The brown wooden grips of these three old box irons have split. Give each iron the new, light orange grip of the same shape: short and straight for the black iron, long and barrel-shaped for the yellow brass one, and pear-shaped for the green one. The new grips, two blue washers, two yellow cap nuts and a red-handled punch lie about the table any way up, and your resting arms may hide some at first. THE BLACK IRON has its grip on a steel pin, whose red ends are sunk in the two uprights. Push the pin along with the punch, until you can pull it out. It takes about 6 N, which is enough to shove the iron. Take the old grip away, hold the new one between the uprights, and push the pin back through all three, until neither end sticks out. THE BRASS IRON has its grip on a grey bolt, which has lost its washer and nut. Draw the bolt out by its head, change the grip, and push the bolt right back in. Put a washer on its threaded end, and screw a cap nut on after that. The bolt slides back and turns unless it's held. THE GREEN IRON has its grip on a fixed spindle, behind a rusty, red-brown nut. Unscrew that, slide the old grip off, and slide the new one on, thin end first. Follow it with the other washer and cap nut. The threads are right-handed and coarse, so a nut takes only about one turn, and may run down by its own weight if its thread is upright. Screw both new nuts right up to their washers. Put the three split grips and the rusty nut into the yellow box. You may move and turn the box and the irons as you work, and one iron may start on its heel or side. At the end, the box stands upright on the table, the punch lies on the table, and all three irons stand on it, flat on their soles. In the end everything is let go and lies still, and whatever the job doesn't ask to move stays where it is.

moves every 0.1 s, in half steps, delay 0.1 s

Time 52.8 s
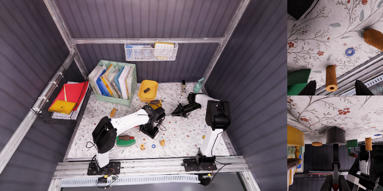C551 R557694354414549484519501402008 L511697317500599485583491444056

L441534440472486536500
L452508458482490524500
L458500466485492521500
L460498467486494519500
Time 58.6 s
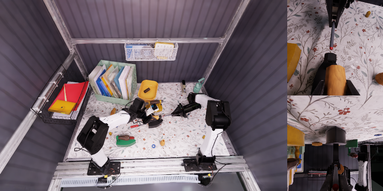C551 R557694354414548484519501402008 L523688347580558513524489403028

L511468526524506484490
L508472521519504487490
L505472518516504488490
L505474516516504490490
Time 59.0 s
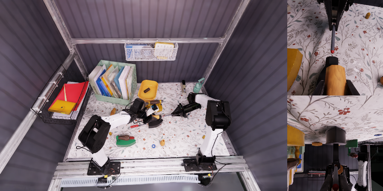C551 R557694354414548484519501402008 L524688348582555514522493403028

L505474516516504490490
L503474518514504490490
L504476516513502491490
L503482509508502494490
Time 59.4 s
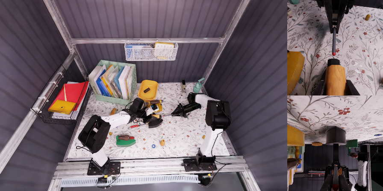C551 R557694354414548484519501402008 L524686349584553515521496402028

L505488504506502495490
L502492501
L502496501
hold
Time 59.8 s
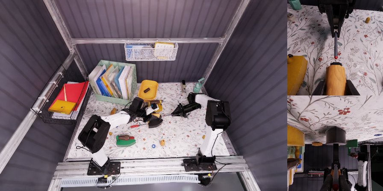C551 R557694354414548484519501402008 L525685350585550516519498402028

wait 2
L500500500501500498490
L500500500502500494490
L498506499
L496514499
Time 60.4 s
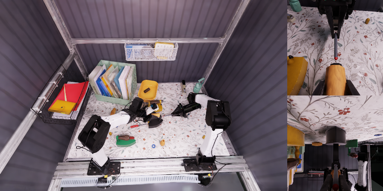C551 R557694354414548484519501402008 L525685350586549516519499402028

L498514499498498499490
L500516500
L500516500
L500516500
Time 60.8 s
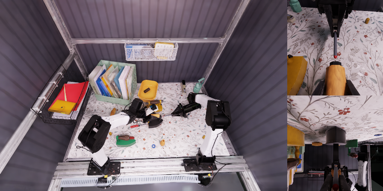C551 R557694354414548484519501402008 L524686349586548516519500402028

L500514500
L500510500
L500508500
L500508500
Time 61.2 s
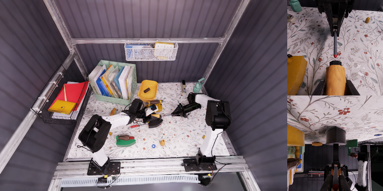C551 R557694354414548484519501402008 L524687349586548516519500402028

L502508499
L507508498
L511506499
L512504502
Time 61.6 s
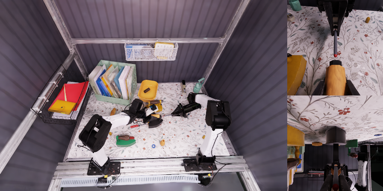C551 R557694354414548484519501402008 L524687349586548516519499402028

L516502503
L518500503
L518498503501500502490
L515496507502500501490
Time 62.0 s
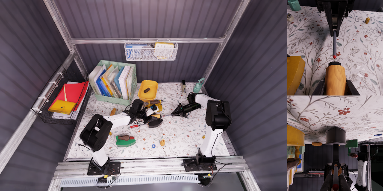C551 R557694354414548484519501402008 L526688349587548516519498402028

L513490512504498495490
L512482516508498488490
L510482516510498480490
L509482511510500474490
